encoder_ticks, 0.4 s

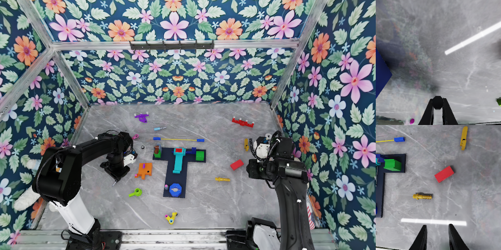R joints -13 54 54 -64 -17 -6, 218 -306 181, 46 18 -87, 0 -98 -20, 27. L joints -14 103 63 -62 -8 20, 251 268 28, -18 19 -97, -57 -82 -5, 12. Camera -119 -67 883, 62 1 -78, 0 -100 -1
1900,2657,2658,1320,1855,1978,27,1893,3222,2760,1347,1962,2271,12

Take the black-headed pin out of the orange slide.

1900,2657,2658,1320,1855,1978,27,1896,3233,2745,1325,1974,2279,0
